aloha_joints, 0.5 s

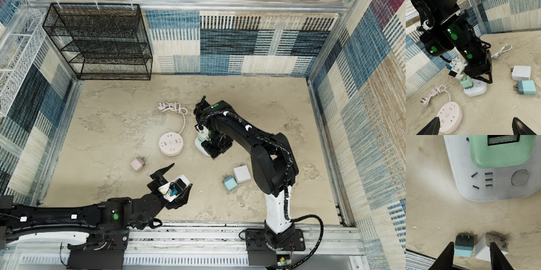R joints 34 114 92 -73 1 -5, 294 -110 80, -10 -8 -99, 62 -79 0, 38. L joints -80 59 27 8 -43 10, 164 20 194, 77 -56 -31, -64 -65 -41, 80. Camera -94 -49 938, 48 0 -88, 0 -100 1
[-1.405, 1.033, 0.478, 0.142, -0.746, 0.174, 0.89, 0.599, 1.992, 1.602, -1.281, 0.017, -0.080, 0.42]

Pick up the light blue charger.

[-1.405, 1.033, 0.478, 0.142, -0.746, 0.174, 0.91, 0.604, 1.795, 1.323, -1.211, 0.001, 0.025, 0.56]
